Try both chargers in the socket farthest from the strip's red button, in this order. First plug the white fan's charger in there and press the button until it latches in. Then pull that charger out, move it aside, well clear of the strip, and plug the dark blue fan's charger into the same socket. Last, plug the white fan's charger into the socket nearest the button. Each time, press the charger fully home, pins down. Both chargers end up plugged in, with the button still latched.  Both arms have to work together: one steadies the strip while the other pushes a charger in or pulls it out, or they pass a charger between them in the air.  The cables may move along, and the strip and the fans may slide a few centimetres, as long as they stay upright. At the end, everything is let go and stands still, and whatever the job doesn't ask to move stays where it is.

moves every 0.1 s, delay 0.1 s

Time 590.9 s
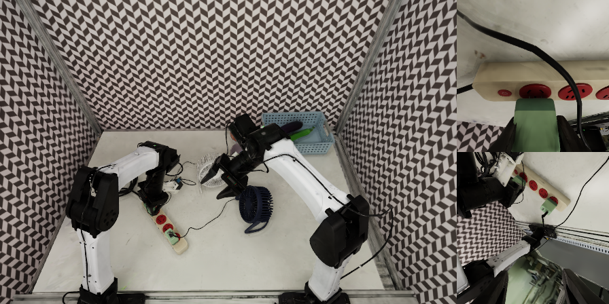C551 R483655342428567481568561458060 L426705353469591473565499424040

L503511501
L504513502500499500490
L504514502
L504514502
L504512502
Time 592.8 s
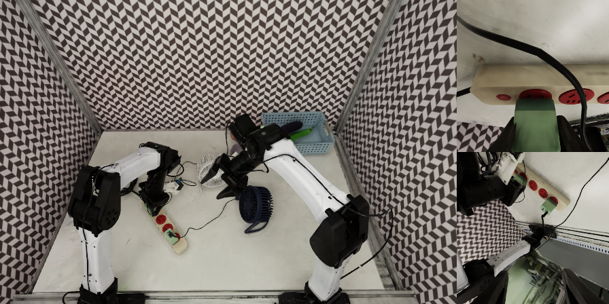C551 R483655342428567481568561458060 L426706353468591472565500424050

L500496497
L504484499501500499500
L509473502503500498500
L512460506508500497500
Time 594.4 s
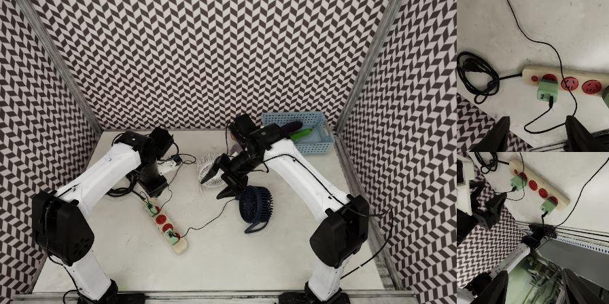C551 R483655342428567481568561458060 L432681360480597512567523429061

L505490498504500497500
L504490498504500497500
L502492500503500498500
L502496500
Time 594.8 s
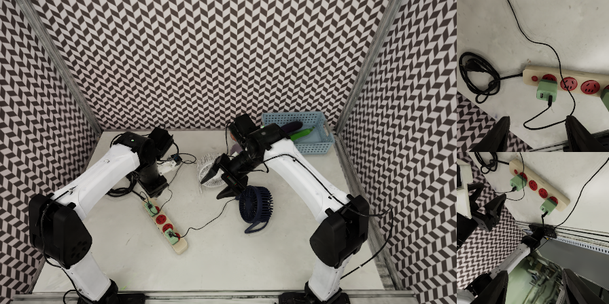C551 R483655342428567481568561458060 L432679360481597515567524430061

hold
hold
hold
hold
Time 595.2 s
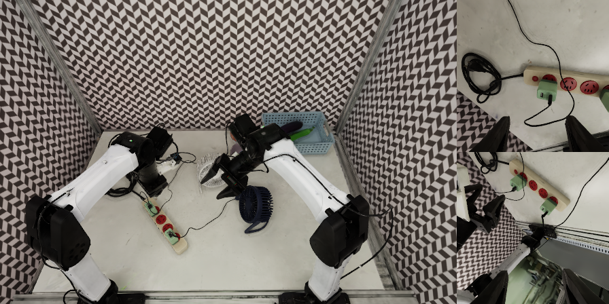C551 R483655342428567481568561458060 L432678360481597516567524430061

hold
hold
hold
hold
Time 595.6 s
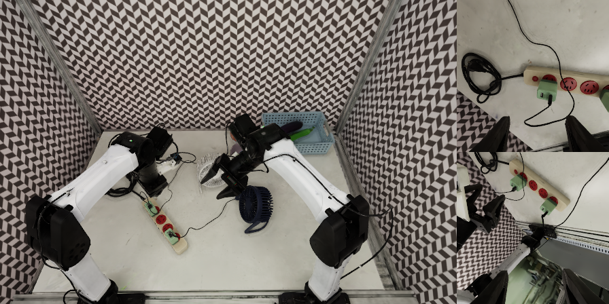C551 R483655342428567481568561458060 L432678360481597516567524430061

hold
hold
hold
hold
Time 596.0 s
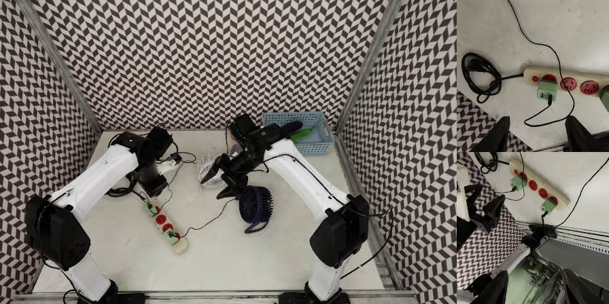C551 R483655342428567481568561458060 L432678360481597516567524430061

hold
hold
hold
hold
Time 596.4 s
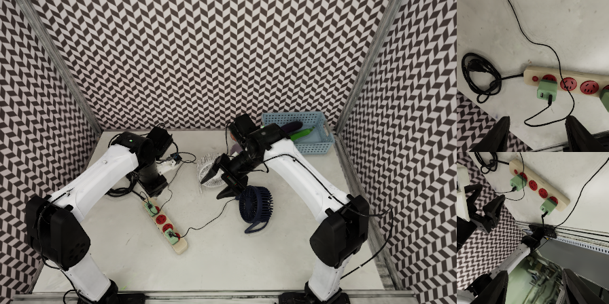C551 R483655342428567481568561458060 L432678360481597516567524430061

done
